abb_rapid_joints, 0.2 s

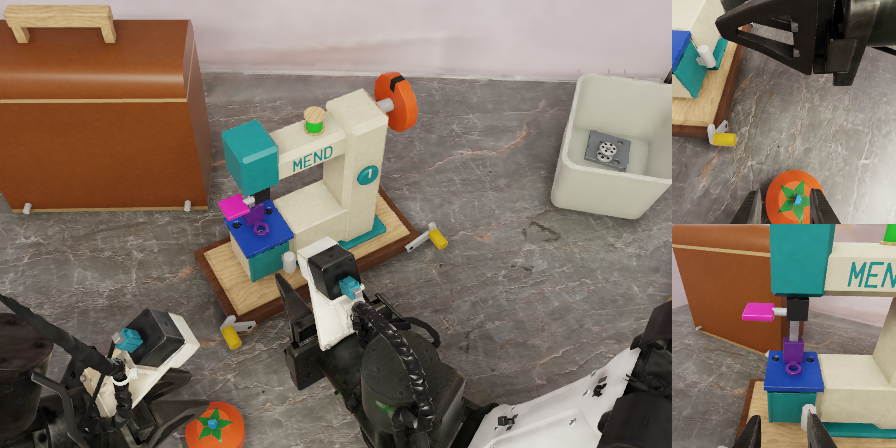R joints 56 103 28 68 25 2, 298 11 141, 85 51 -9, 52 -86 2, 26. L joints -36 42 19 -12 15 12, 188 108 127, 47 -68 -56, -83 -56 -2, 26. Camera -29 0 681, 59 -4 -81, -2 -100 4
T_ROB_R: MoveAbsJ [55.7,102.9,28.4,68.4,24.5,1.5], vmax, fine, tool0;
T_ROB_R: g_MoveTo 26.1;
T_ROB_L: MoveAbsJ [-35.9,42.0,19.1,-11.6,15.2,12.1], vmax, fine, tool0;
T_ROB_L: g_MoveTo 26.1;

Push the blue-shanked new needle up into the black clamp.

T_ROB_R: MoveAbsJ [55.8,103.0,28.2,68.6,24.4,1.7], vmax, fine, tool0;
T_ROB_R: g_MoveTo 26.5;
T_ROB_L: MoveAbsJ [-37.4,42.5,15.5,-7.3,13.7,10.3], vmax, fine, tool0;
T_ROB_L: g_MoveTo 26.2;
